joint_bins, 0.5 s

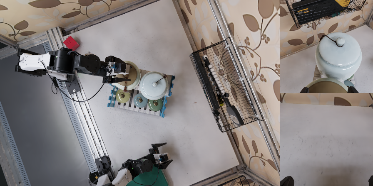R joints 4 88 18 47 8 -1, 371 -302 85, 92 -7 -39, -5 -100 7, 90. L joints -28 80 110 -59 0 0, 326 133 449, 78 -41 -47, -47 -88 0, 44. Camera 326 3 1296, 2 5 -100, 93 -36 0

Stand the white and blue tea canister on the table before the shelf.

128 128 128 128 128 128 255 123 138 127 144 128 128 126
